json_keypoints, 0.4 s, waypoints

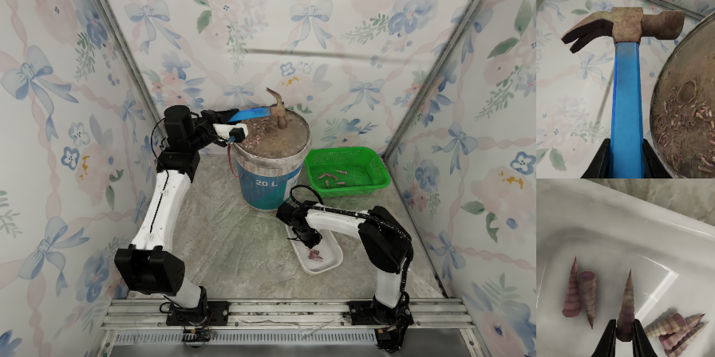R 254 -94 37, 15 -27 -95, -80 -60 5, 14. L 449 171 479, 72 -69 -1, -20 -19 -96, 25. Camera -119 78 884, 63 -1 -78, 0 -100 1
{"right": {"points": [236.6, -61.1, 150.6, 267.9, -83.6, 35.6, 240.8, -104.3, 37.4]}, "left": {"points": [361.7, 253.4, 480.9, 444.1, 166.4, 457.9, 453.0, 174.9, 500.7]}}

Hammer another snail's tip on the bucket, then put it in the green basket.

{"right": {"points": [235.3, -61.4, 172.7, 264.1, -85.1, 58.2, 248.2, -97.2, 58.4]}, "left": {"points": [361.8, 253.4, 480.9, 446.7, 168.7, 469.6, 450.7, 172.5, 488.8]}}
